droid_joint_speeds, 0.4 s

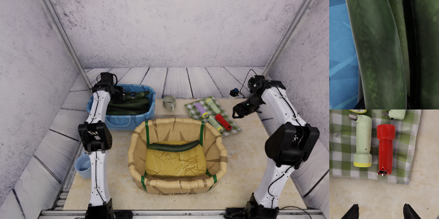R joints -8 117 116 -77 -10 -33, 437 -345 175, 23 11 -97, 42 -91 -1, 48. L joints 4 149 150 -55 17 96, 628 302 143, 60 -25 -76, -78 3 -62, 35. Camera -70 61 803, 66 -1 -75, -3 -100 -1

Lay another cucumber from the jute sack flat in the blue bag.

[0.00, 0.00, 0.00, 0.00, 0.00, 0.00, 0.46, 0.00, -0.02, -0.04, 0.04, 0.01, 0.00, 0.44]
